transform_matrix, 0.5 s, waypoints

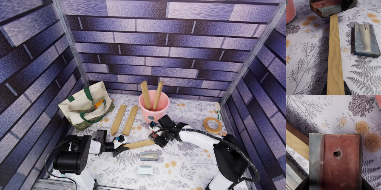R 297 -60 65, 26 31 -91, 76 -65 0, 62. L 261 145 28, 19 -88 -43, -98 -21 0, 18. Camera -115 51 885, 70 -1 -71, -1 -100 1
right matrix: 0.594 0.760 0.263 0.297 0.696 -0.650 0.306 -0.060 0.404 0.001 -0.915 0.065; gripper: 0.062
left matrix: 0.089 -0.977 0.193 0.261 -0.416 -0.212 -0.884 0.145 0.905 -0.002 -0.425 0.028; gripper: 0.018

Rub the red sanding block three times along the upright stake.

right matrix: 0.612 0.748 0.258 0.277 0.679 -0.664 0.314 0.018 0.406 -0.017 -0.914 0.063; gripper: 0.043
left matrix: 0.104 -0.977 0.189 0.259 -0.428 -0.215 -0.878 0.146 0.898 0.010 -0.440 0.023; gripper: 0.000
